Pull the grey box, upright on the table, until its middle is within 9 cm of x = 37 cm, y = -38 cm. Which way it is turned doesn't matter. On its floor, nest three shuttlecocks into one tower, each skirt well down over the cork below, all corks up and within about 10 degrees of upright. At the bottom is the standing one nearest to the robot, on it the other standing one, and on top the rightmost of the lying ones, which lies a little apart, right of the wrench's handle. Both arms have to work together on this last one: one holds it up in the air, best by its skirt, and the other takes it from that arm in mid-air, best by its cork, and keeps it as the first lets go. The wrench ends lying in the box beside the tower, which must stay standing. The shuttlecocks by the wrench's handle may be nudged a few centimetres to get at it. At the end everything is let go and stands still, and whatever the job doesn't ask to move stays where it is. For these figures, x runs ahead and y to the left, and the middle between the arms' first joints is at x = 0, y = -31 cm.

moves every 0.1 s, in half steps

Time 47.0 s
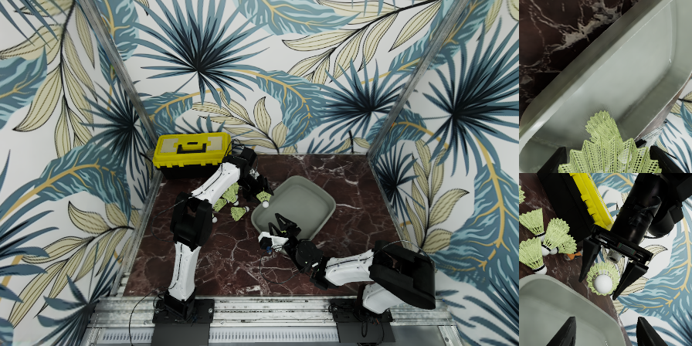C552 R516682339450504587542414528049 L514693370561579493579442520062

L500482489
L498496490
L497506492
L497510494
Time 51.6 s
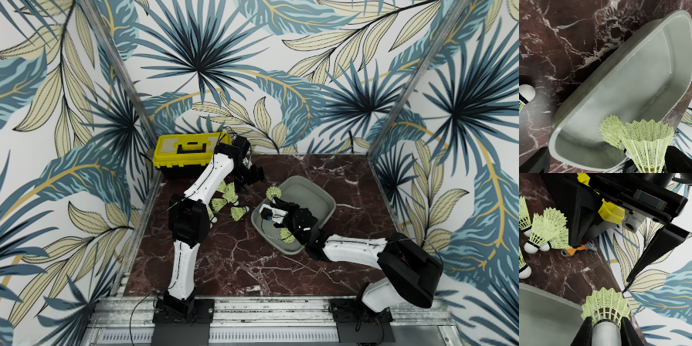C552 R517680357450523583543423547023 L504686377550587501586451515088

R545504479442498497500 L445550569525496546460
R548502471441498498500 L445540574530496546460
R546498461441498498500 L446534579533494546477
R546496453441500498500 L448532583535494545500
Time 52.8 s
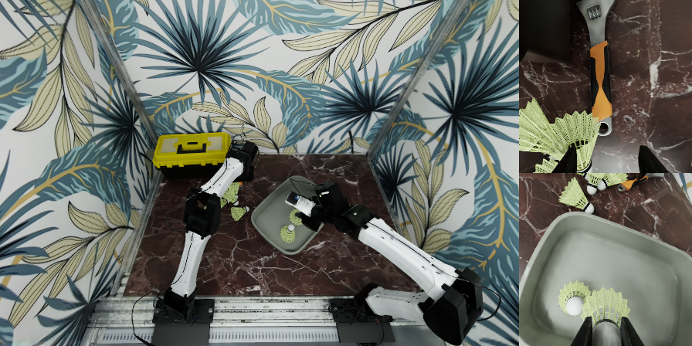C552 R539677343454576545545476586023 L484706404491593535599506509046

R528486451467498502500 L481504546520496519500
R523482456470498502500 L485502538517496517500
R519478463475498503500 L489502531514496514500
R514478469480498503500 L492500528513498510500
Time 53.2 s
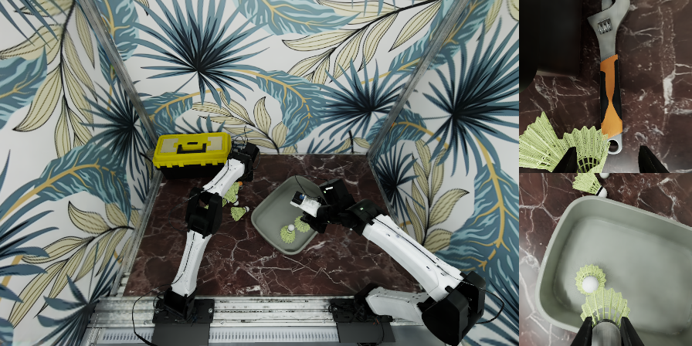C552 R543676339455582535545487588023 L482708407484591539599513509046

R512484473483498503500 L495492526513498507500
R511486474483498503500 L496490524511498503500
R512484476484498502500 L497492520510496504500
R512482479484498502500 L497494517509496503500
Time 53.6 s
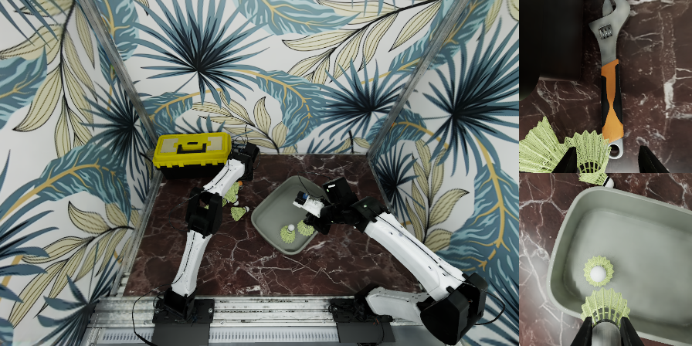C552 R545676336455584529546494589023 L481708408483590541599514509046

R508482483489496503500 L497494517509496503500
R503486486492496503500 L497494517509498503500
R500486489496496501500 L499494516507498501500
R498486490 L500494511506498500500
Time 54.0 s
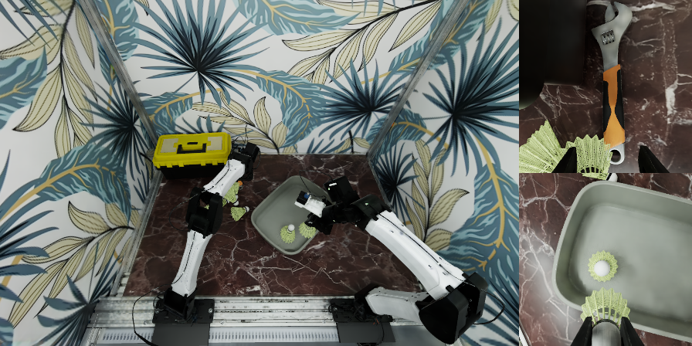C552 R546676335455586526547498588023 L481707409482589543598515510046

R498484493 L500494508
R497484494 L500498503
R497486494
R499490496
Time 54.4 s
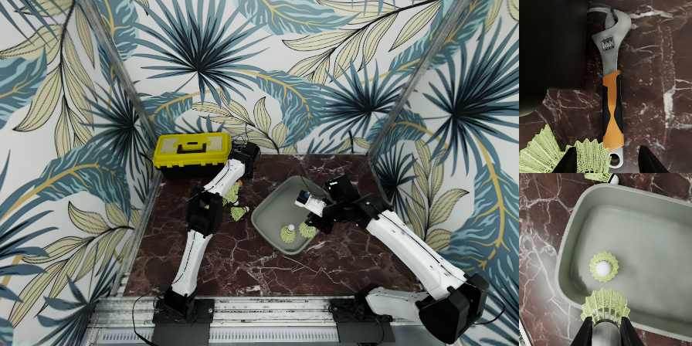C552 R546674335454585525546498589023 L481707410482588544598515511046

R499496496
hold
hold
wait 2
R479498513
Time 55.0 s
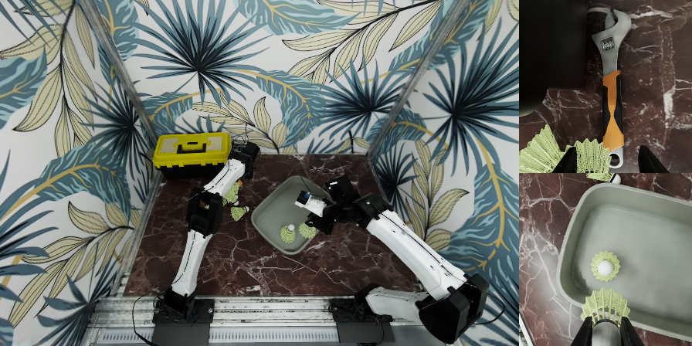C552 R546674334454585525545499589023 L481707410482588544598515511046

R458500523
R436504538
R426510548
R441526546501506499500
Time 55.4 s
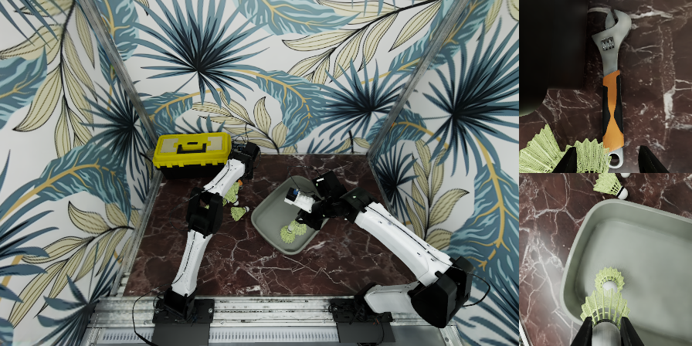C552 R536674338453585522542500591023 L481707410482588544598515511046

R457536542503508500500
R479550527503510500500
R490562519504508499500
R499576507503506497500
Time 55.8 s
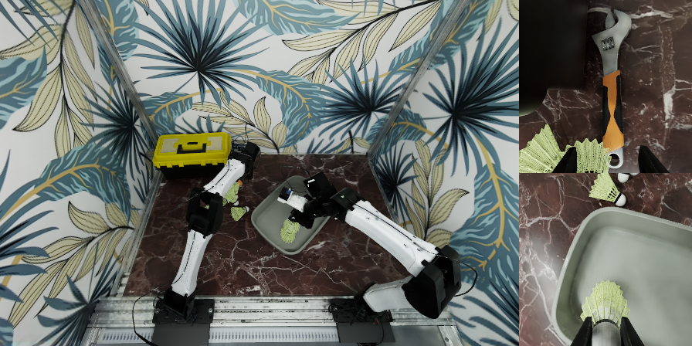C552 R532680340453585523543500590023 L481707410482588544598515511046

R502578507503506497500
R499570510504506499500
R497562511506506500500
R497556511506506500500
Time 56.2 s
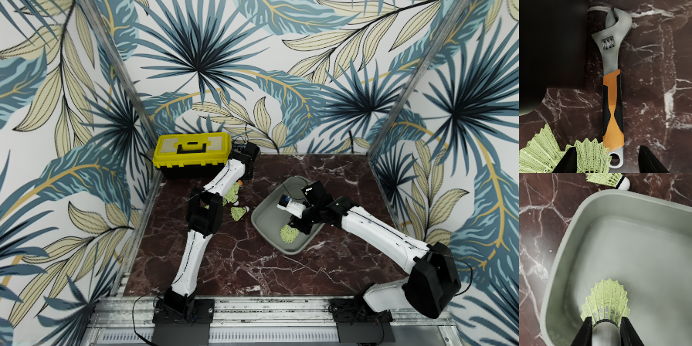C552 R533690340453585523543500590023 L481707410482588544598515511046

R499554510
R499542510
R500530508
R502522507500504497527
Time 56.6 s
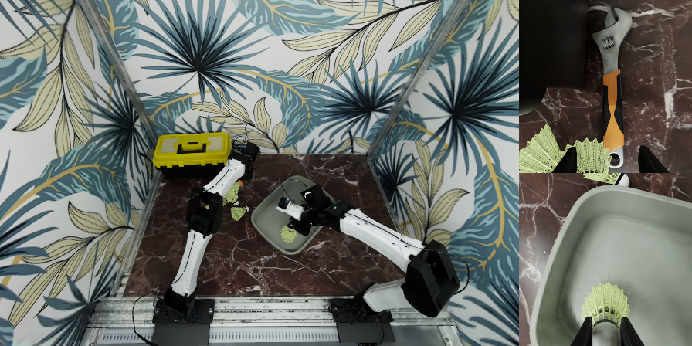C552 R532693340452584524543499590028 L481707410482588544598515511046

R501522504500504497527
R504522501499504496516
R504522501499504496500
R506522500499504496500
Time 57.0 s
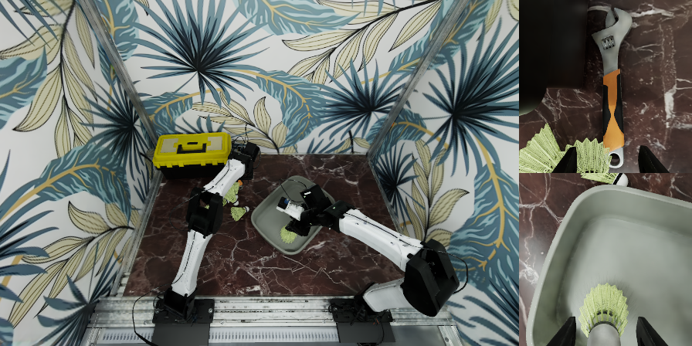C552 R532694341453584525544498590049 L481707410482588544598515511046

R503516500
R501506501 L499516507
L497532514
R506476497 L496548521501498499500
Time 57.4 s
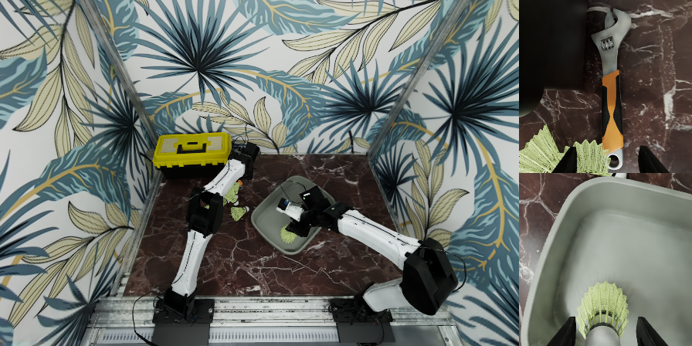C552 R533696341454585525545498589049 L481708411482588544598514511046

R510454493 L498562525
R513434490500506500500 L498562523501500499500
R513416493501510501500 L495548523
R513418493503512503500 L493532521504498496500
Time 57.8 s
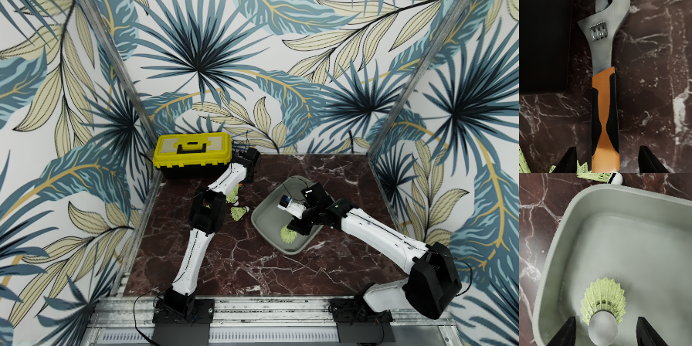C552 R534689341455585526548498588049 L482717412482589543598514511046

R514432488500510500500 L493522524506498497500
R514452486499510499500 L492520520
R511458489499510499500 L492524517
R510460490500510500500 L490524516
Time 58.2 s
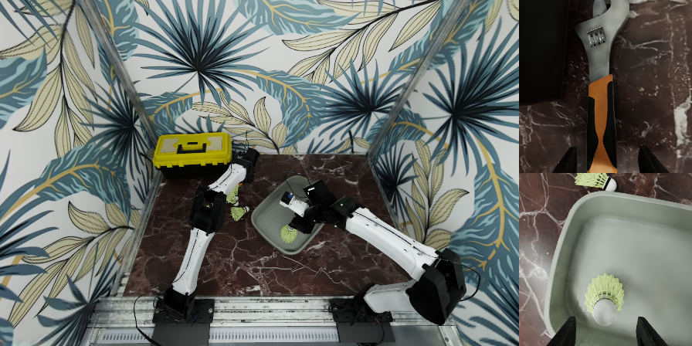C552 R535684340457586528552499586049 L482719414483588544598513512046

R508456494501512501500 L490524516
R507454496501512501500 L490522516
R506454497501512501500 L492518517503500497500
R506454497503512503500 L492516517
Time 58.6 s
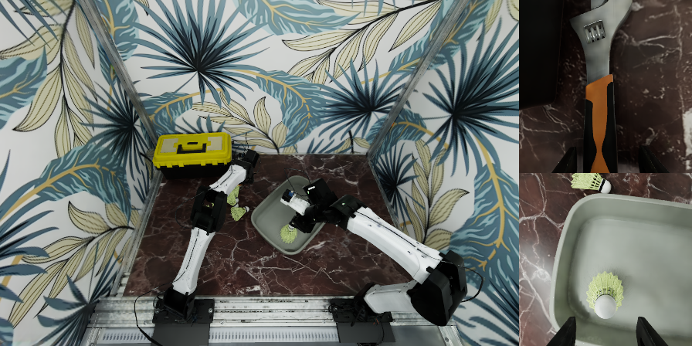C552 R535681340459586529556499583049 L482722415483588544598513512046

R506464497503508503500 L493512516
R507470496503506503500 L492512511
R504472496 L492512509
R503472497 L492514506
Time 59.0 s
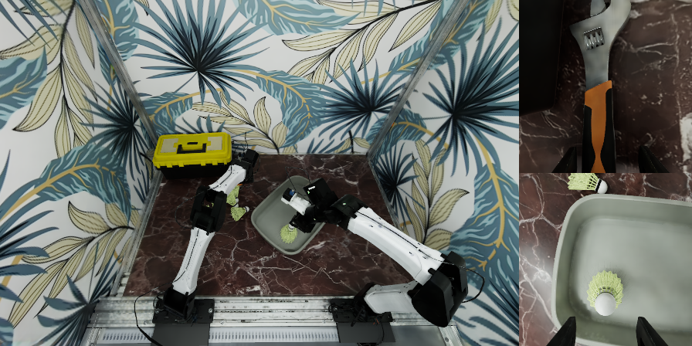C552 R535681339460587530559499581049 L482722416484588545599511512046

R503472497 L492514506
R503470497 L492512506
R501474499 L494508503
R501484499 L496506501
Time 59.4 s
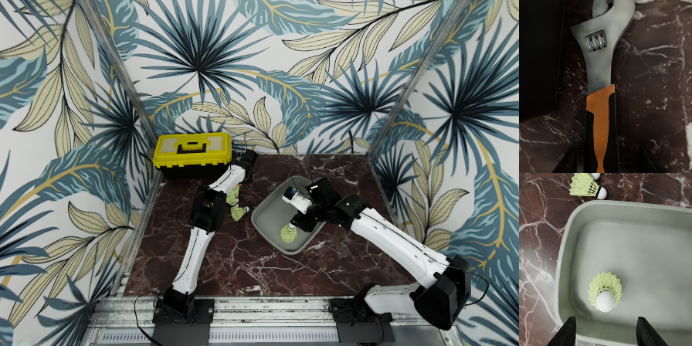C552 R535677339459585532559498581049 L481722416484587546599511512046

L497504500
L499504499
L499506499
L499504499
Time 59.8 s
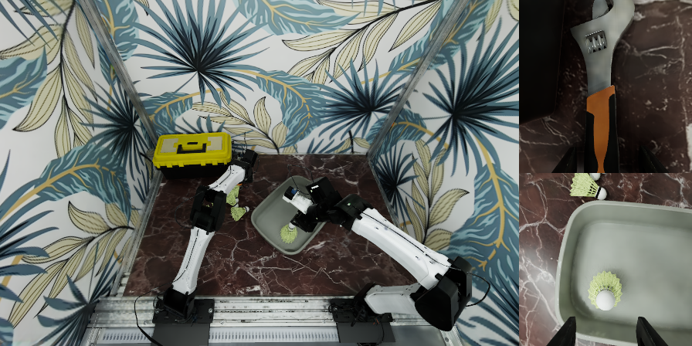C552 R536677339459585532559498581049 L481722417484587546599511512046

L499504499
L499504499
L499504499
L499504499
L500504497
L499504496
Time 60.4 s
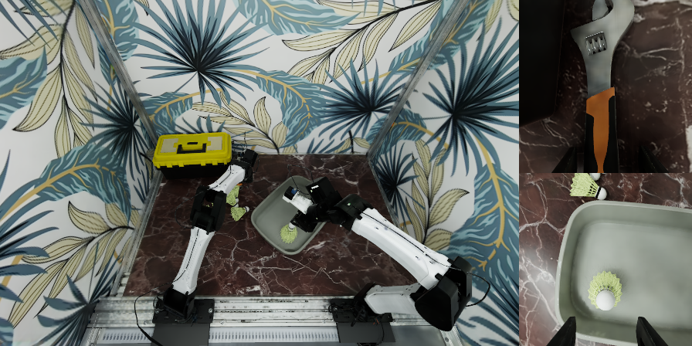C552 R536677339459585532559498581049 L481722417484587546599511512046

L499504496
L499504496
R508496491506502506500 L499504496499498501460
R520490483510504513500 L499504496499498501460
R526486476514504517500 L500502497499500501475
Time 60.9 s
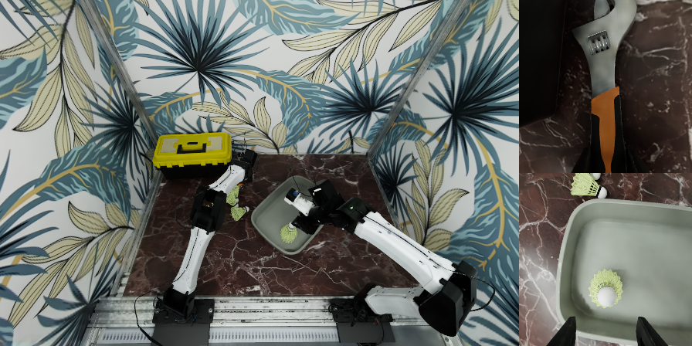C552 R537677337457584534560498580049 L481723417484587546599512512025

R527480478514506520500 L501502496499500501476
R513484493512504517500 L501502496499500501476
R503494503506502511500
R496500504502502507500 L510480487
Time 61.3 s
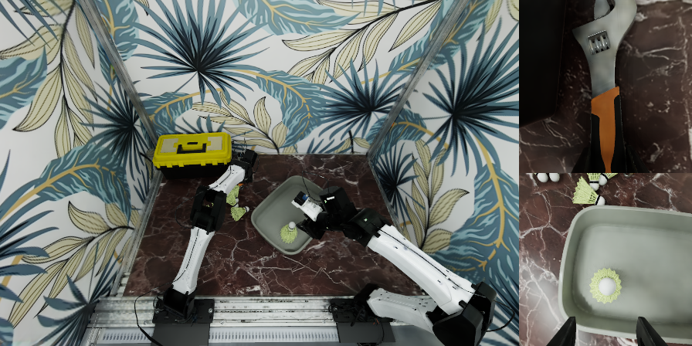C552 R540674334453579540561496579049 L481723417484587546599512512025

R496504504 L517460477500504500490
R497506503 L524434467
R499506501 L529410456501506501490
R500504500 L535394453503508500490
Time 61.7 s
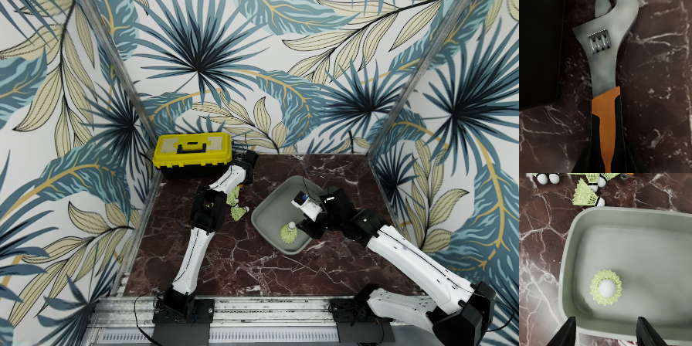C552 R540674334452578540561497579049 L481723413482589542598514511025

L543370455508510497490
L546348461514510494490
L537354485520508491490
L528362505527504490490
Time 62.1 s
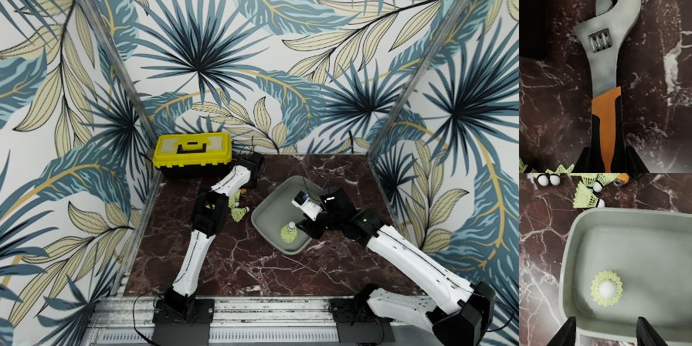C552 R540674335452578540562498579049 L486719404482592536598518504025

L533354509530510490490
L544344501530520490490
L541348504528518488490
L540356511529514487490
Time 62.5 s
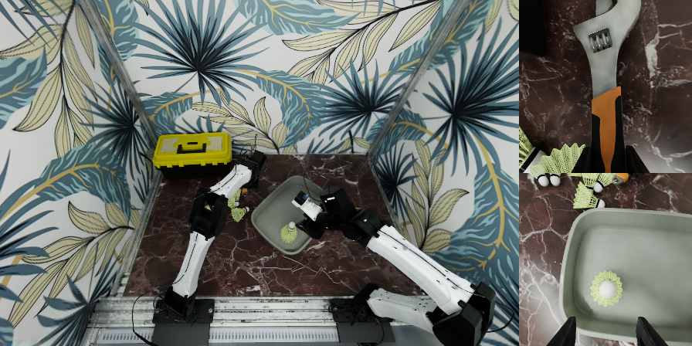C552 R540674335452578540562498579049 L489714401484592536598518498025

L548354508531522485490
L559350499529534487490
L554352502531530485490
L547358509532522484490
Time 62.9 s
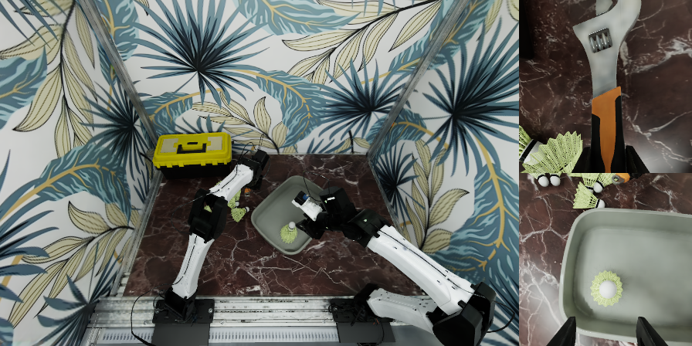C552 R540674335451578540562498579049 L493709398489592537598517486025

L552356506531528483490
L559354499529538484490
L554360502529532484490
L545366505529522484490
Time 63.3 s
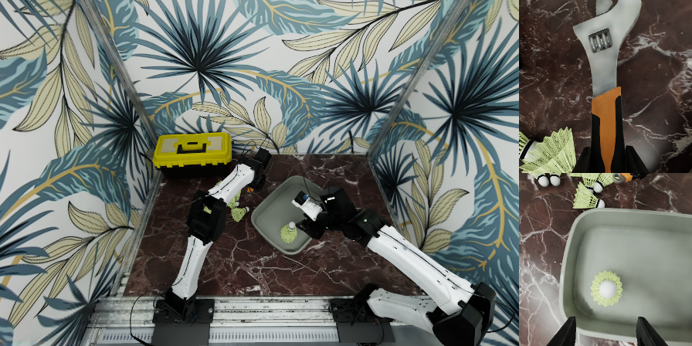C552 R540674335451578540562498579049 L498705395496593537595515473025

L554360499528528483490
L564352492528538483490
L558354498529534481490
L550352506534524480490
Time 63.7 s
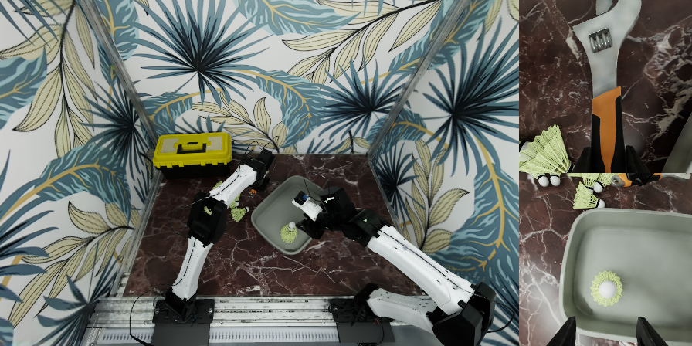C552 R540674335451578540562498579049 L503704391501594534591514460025

L538356518535514478490
L545354511534522477490
L544360512532520478490
L541362512532516478490
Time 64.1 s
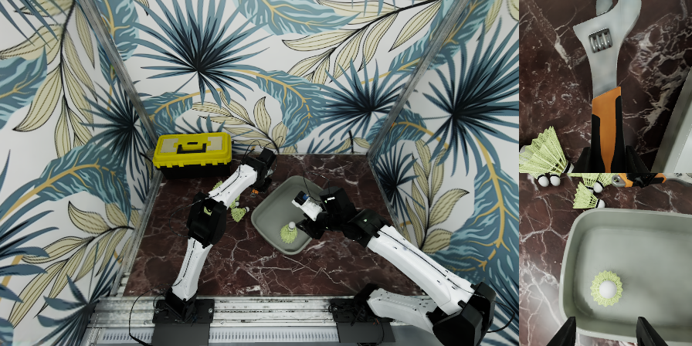C552 R540674335451578540562498579049 L505702390504594533588513454025

L536362518535510478490
L533362521535508478490
L530362524535506478490
L548354511534520477490
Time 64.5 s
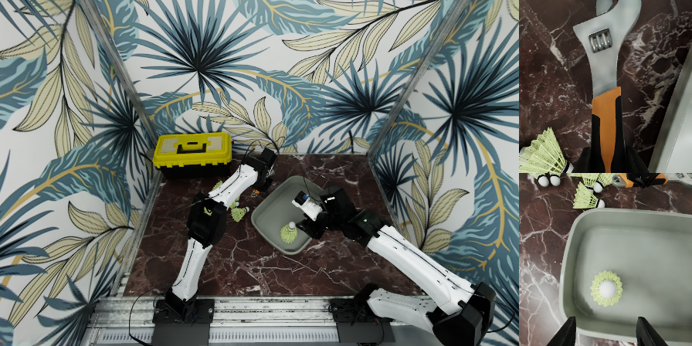C552 R540674335451578540562498579049 L507700390506594534586512451025

L547360509532518478490
L558382492528532480490
L563412481520540483490
L569442472515550487490
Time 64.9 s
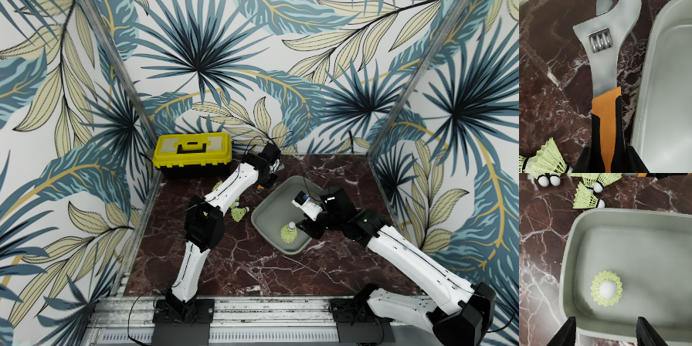C552 R540674335451578540562498579049 L514690388516591538579511439025

L572460466511554489490
L574474463511556489490
L576482462513558487490
L577492463512558484490
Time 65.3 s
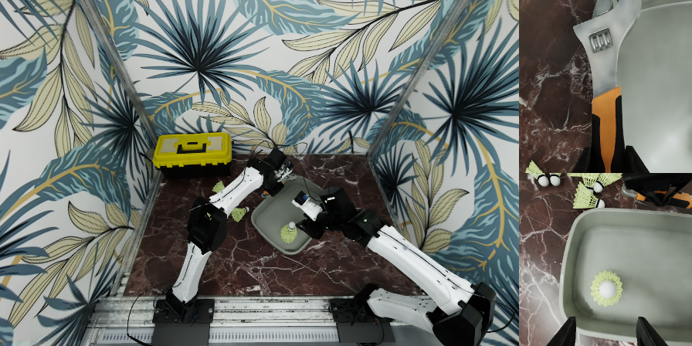C552 R540674334451578540562498579049 L523695381525592530560510421025

L579494465512558484490
L582490468514558483490
L584494470512558481490
L580514469511556483490
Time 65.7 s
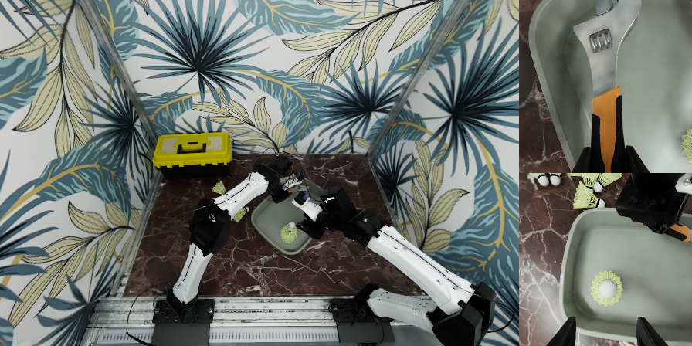C552 R540674334452578540562498579049 L532697374535591524537510408025

L574538469505552486490
L558566478503540489490
L542580485501528490490
L528576494503516489490
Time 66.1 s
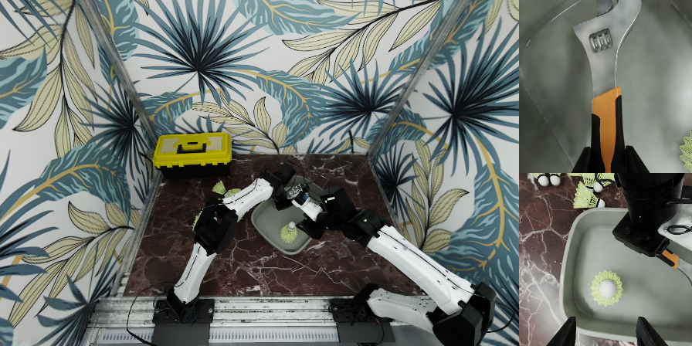C552 R540674334452578540562498579049 L537709370538591516520509402025

L525560502504510487490
L530542509507508484490
L531534511508506483490
L528532508505506483490
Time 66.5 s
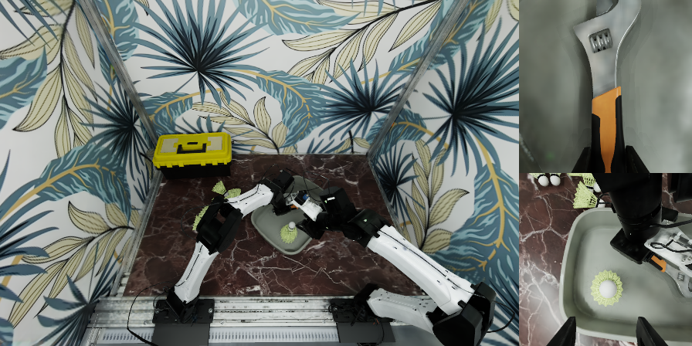C552 R540674334452578540562498579049 L538718370539591516519510402025

L524536504504504484490
L524522504503504486490
L523508502501504487490
L518500501500504489490
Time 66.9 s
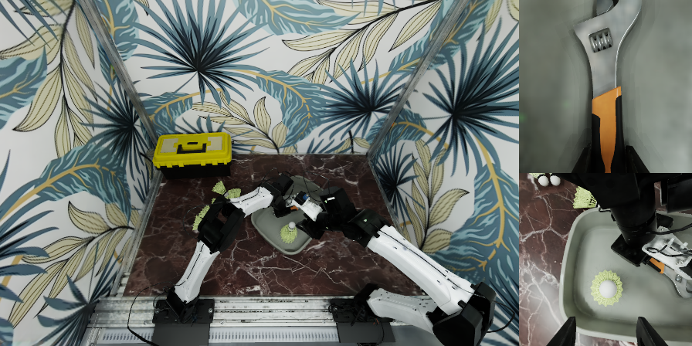C552 R540674334452578540562498579049 L539722370541590517519511402025

L517500500500504489490
L516500498501504490518
L516500498500504492518
L513500498500504492516
